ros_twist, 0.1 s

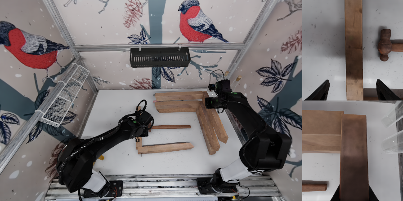R 419 -339 184, 52 -6 -85, 0 -100 7, 30. L 285 126 92, 39 8 -92, 4 -100 -7, 76. Camera -51 48 798, 64 -1 -77, -3 -100 -1

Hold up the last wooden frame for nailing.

right_twist: {linear: {x: 0.000, y: 0.002, z: -0.127}, angular: {x: 0.00, y: 0.06, z: -0.01}}
right_gripper: {position: 0.000}
left_twist: {linear: {x: -0.008, y: -0.006, z: -0.104}, angular: {x: 0.00, y: 0.00, z: 0.00}}
left_gripper: {position: 0.075}
